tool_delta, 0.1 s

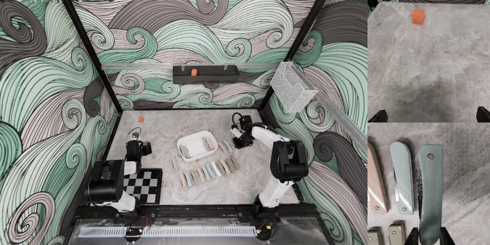R 334 818 492, -3 98 17, 95 -2 31, 22. L -278 813 502, -10 52 85, 99 -1 12, 93. Camera 876, -1 76 64, 100 1 0

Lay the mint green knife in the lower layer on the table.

R499500531504504499478 L500500500500500500500
